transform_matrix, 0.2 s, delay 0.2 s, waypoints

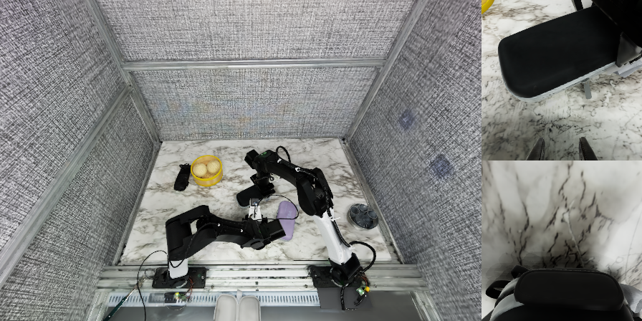R 372 -36 23, -1 0 -100, -89 -46 1, 82. L 233 14 45, 80 5 -60, 4 -100 -3, 27. Camera -144 50 885, 64 2 -77, 0 -100 -2
right matrix: 0.456 -0.890 -0.009 0.372 -0.890 -0.456 -0.004 -0.036 0.000 0.009 -1.000 0.023; gripper: 0.082
left matrix: 0.605 0.044 0.795 0.233 0.003 -0.999 0.053 0.014 0.796 -0.030 -0.604 0.045; gripper: 0.027

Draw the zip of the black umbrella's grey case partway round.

right matrix: 0.458 -0.889 -0.007 0.364 -0.889 -0.458 0.006 -0.027 -0.008 0.004 -1.000 0.023; gripper: 0.070
left matrix: 0.599 0.046 0.799 0.233 0.013 -0.999 0.048 0.006 0.800 -0.018 -0.599 0.042; gripper: 0.026
